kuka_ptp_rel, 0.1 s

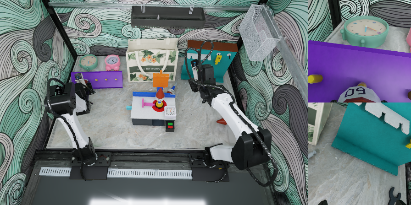R joints 17 73 58 -24 18 -16, 370 -250 237, 80 -9 -59, 19 -89 41, 68. L joints 14 114 35 62 0 0, 449 419 71, 92 24 -30, 25 -97 0, 45. Camera -194 -12 931, 51 0 -86, 1 -100 1

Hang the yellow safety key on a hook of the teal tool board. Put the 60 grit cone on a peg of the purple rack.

R: PTP_REL {A1 4.18, A2 -0.44, A3 2.58, A4 -6.49, A5 -1.01, A6 6.78}
R: GRIP(74.2)
L: PTP_REL {A1 -0.05, A2 0.12, A3 -0.10, A4 0.37, A5 -0.04, A6 -0.01}
L: GRIP(0.0)
